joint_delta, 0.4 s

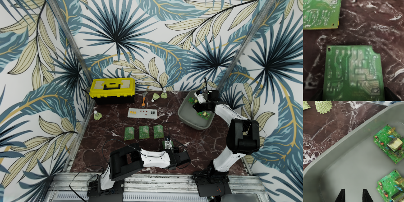R joints -9 98 68 -23 -19 -17, 445 -318 127, 60 24 -76, 27 -96 -9, 23. L joints -80 116 70 -27 -37 -77, 171 -81 33, 61 -12 -79, 0 -99 15, 73. Camera -93 67 887, 63 -6 -78, -9 -100 1

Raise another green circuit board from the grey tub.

R474722851123658849501 L500492495463467506517
